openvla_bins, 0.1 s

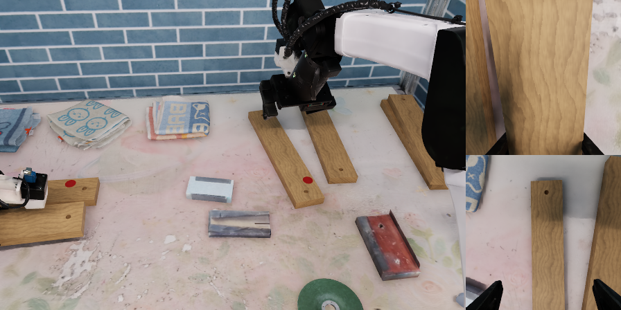R 108 -86 772, -17 38 91, 96 -14 24, 87. L -372 113 617, 12 67 73, 14 72 -68, 59. Camera 561, 3 -75 -66

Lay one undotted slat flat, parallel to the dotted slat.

128 129 129 128 128 128 239 128 130 129 128 128 129 51
